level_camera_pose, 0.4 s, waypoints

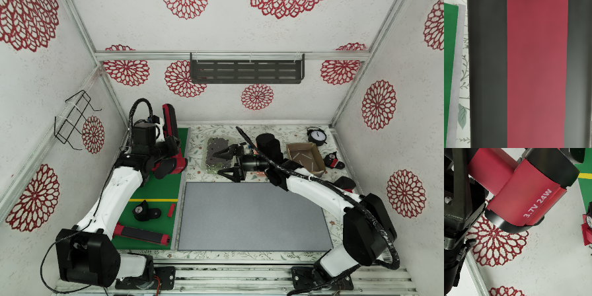R -15 624 439, -96 25 15, 19 92 -33, 70. L -187 631 539, 29 56 78, 91 -40 -6, 35. Camera 892, -1 77 63, 100 1 0
R496656360404525515519592467070 L453658385529556578591460494035

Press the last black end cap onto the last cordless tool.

L448670386517584552598479502000
